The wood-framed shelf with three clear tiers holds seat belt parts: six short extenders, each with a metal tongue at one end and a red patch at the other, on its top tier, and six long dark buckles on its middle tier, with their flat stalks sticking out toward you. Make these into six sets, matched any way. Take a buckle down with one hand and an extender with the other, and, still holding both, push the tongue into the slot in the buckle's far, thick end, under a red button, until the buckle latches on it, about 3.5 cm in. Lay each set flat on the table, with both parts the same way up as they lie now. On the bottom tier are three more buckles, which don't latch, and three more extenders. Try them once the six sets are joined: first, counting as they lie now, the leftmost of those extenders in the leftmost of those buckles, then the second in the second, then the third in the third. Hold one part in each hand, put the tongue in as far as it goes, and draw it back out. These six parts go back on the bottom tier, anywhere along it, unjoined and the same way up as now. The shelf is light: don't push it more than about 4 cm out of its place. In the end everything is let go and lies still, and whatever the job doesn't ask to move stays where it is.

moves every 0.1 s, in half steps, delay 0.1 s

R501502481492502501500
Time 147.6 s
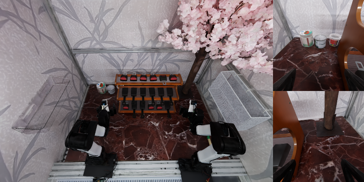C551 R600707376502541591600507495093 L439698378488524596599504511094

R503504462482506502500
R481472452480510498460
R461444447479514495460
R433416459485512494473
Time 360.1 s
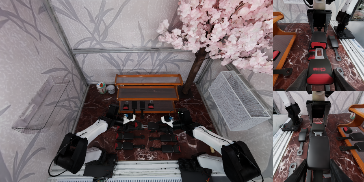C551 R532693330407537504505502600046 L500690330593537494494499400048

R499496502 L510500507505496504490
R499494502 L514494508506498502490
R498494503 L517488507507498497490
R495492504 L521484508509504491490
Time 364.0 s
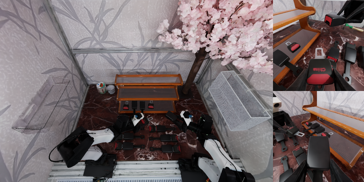C551 R566690345428533562565499576046 L513698341581538545548501413048

R643492582505606504490 L540460595517386487490
R647484579508608503490 L542460589518386488490
R653474579510610503490 L539466580519388491490
R628472585512602504490 L533476571518390496490
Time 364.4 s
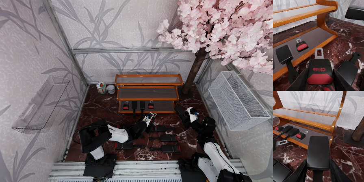C551 R583690354462532587591500540046 L527701348553539575580506440048

R602474591512592504490 L527488562516392502490
R554478579509562501490 L525490555516402505490
R528478564508538499490 L522488545515410506490
R524464542513526499490 L527482537513432499490
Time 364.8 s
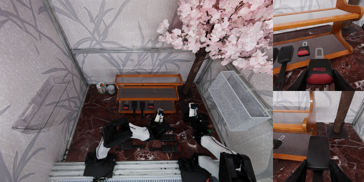C551 R591695364489537592599502511046 L541701357517535592598507479048

R524466528511520498490 L537476531510452490490
R529468518511520498490 L509480519509470494490
R527468517511518498490 L489484512510480500490
R524470518511516498490 L475486507511484505490
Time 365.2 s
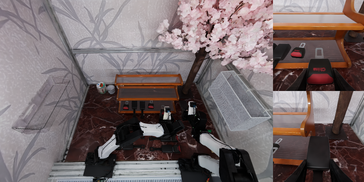C551 R591695366492537593600502508046 L550700361502535594600500498048

R523470516511514498490 L478482506511486505490
R519472514511512498490 L483482507511488505490
R516482509507510497490 L484480508512488504490
R509494504503506500490 L489480509510490503490
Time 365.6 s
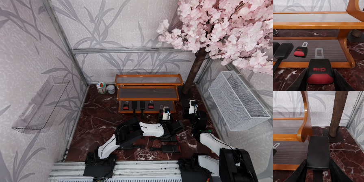C551 R593691368496533594600501504046 L548700361499535594600502501048

R506500502 L493484507509492501490
L495488504504494501490
L496496502
hold
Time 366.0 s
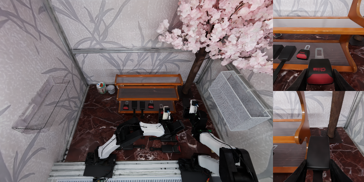C551 R594691368498532595600501501046 L547698362495531595600502505048

hold
hold
hold
hold
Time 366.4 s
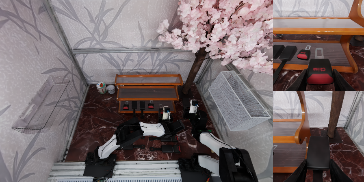C551 R594691368498532595600501501046 L547698362494531595600503505048

hold
L508506516500504497490
L515514533499508494490
L518532567495510494490
L513550598492510494490
L503564606490508497490
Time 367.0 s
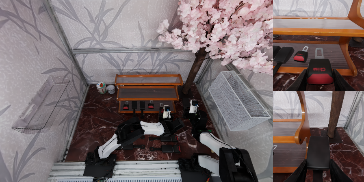C551 R594691368498532595600501501046 L548700367496531595600501504048

L504560597488506499490
L513544561494506495490
L518532533499506492490
L517526510500508493490
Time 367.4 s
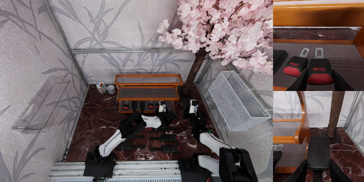C551 R594691368498532595600501501046 L544711382491535593600504508048

L515524503498508496490
L513514502498506496490
L512508501498506496490
L512504501498506496490
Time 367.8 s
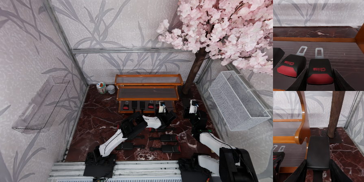C551 R594691368498532595600501501046 L544715383492535593600504507048

L512502501499506494490
L512500501499506494490
L512500501499506494490
L509502501500506497490
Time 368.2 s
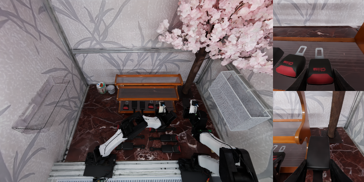C551 R594691368498532595600501502046 L545715383493535593600504507048

L506502499
L503504500
L498506499
L497504498
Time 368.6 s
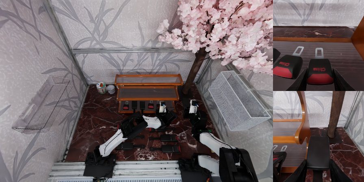C551 R594691368498532595600501502046 L546715383495535593600502504048

L497504498
hold
hold
hold
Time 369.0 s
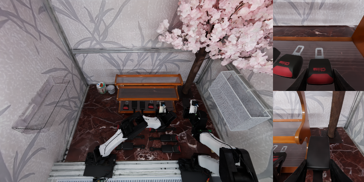C551 R594691368498532595600501502046 L546715383495536593600503504048

L499498502500498500518
L499498502500498500518
L499498502500498500515
hold
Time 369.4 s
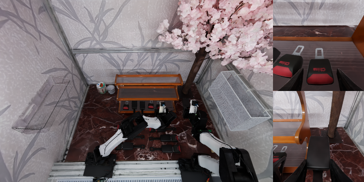C551 R594691368498532595600501502046 L546715383495536593600503504064

hold
hold
R499516474491502499490 L498492486
R498532449481506499490 L497486470
R496534403477510498490 L492462453501506498500
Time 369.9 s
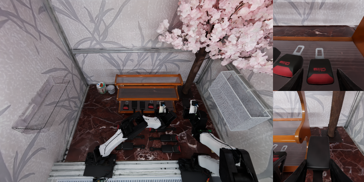C551 R594691367498533594600501502046 L546715382495536593600503504064

R493544367474514496490 L494438434502516494500
R485530378482516497490 L471402434504530491500
R481518407493520500490 L460372449507542483500
R461512472504516505490 L447380464506542485500
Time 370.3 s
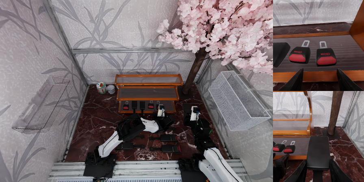C551 R588684351498530596600501501046 L541712372501538593600506496064

R448512517512516511490 L449400475504538488500
R438526561511512513490 L457434488502524494500
R432524587515508513490 L463464490501516498500
R437528600516506512490 L483480493500510500500
